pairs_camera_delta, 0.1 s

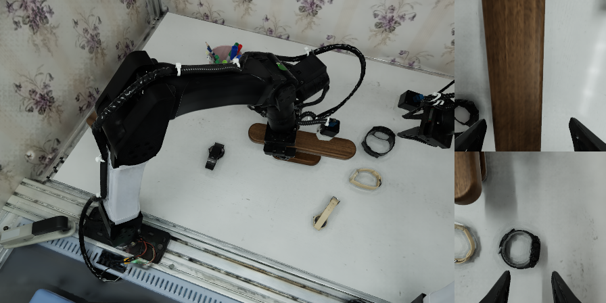R 413 -60 720, -41 4 91, 33 -92 19, 44. L 142 -28 739, 27 41 87, -22 91 -36, 88. Camera 714, -1 -50 -87

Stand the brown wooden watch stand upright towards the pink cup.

R: position x=+0 y=+0 z=+0 rotation rx=+0.0 ry=+0.1 rz=+0.1 grip=+1 | L: position x=+5 y=-52 z=-22 rotation rx=+1.5 ry=+2.5 rz=-16.4 grip=-16
